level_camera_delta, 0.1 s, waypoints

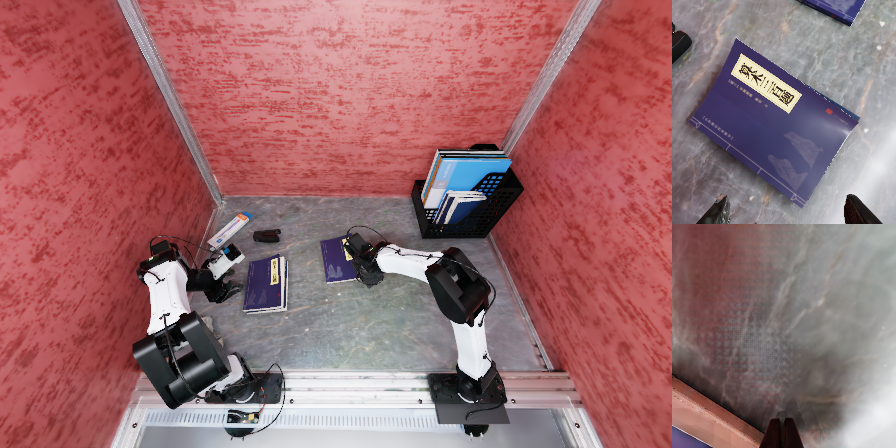R 113 868 473, 2 95 32, 55 26 -79, 0. L -285 717 369, 50 77 40, 64 -1 -77, 59. Camera 883, 1 78 63, 100 -1 0

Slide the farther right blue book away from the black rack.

R490495490497506499500 L500499499501500501501
